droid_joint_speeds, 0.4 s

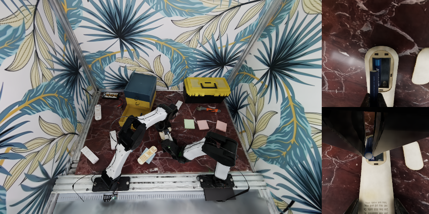R joints 61 106 35 26 34 27, 262 -15 15, 75 25 -61, 33 -95 2, 43. L joints -44 128 105 -66 -5 -63, 322 14 49, 4 6 -100, 32 -95 -5, 9. Camera -113 76 901, 60 -6 -80, -3 -100 5

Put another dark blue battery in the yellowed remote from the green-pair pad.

[0.00, 0.00, 0.00, 0.00, 0.00, 0.00, 1.00, -0.01, 0.00, 0.00, -0.01, -0.01, -0.01, 0.97]
